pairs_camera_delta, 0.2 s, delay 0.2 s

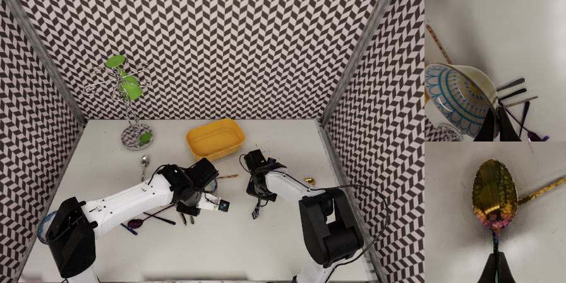R 186 192 937, 15 38 91, 92 27 -27, 4. L -54 201 831, 11 39 91, -26 90 -36, 5. Camera 889, 0 -62 -78

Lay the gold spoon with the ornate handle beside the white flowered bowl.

R: position x=+51 y=+13 z=-37 rotation rx=+4.4 ry=-4.9 rz=-4.4 grip=-4 | L: position x=+77 y=+3 z=-33 rotation rx=+3.2 ry=+10.7 rz=+5.9 grip=-5
